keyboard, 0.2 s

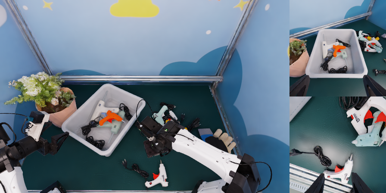R 49 742 318, -13 97 20, 94 6 32, 47. L -327 571 323, 45 42 79, 87 0 -49, 90. Camera 895, 1 76 65, 100 -1 0

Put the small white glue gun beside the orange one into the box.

R> d15 f16 s17 k1 e4 l1
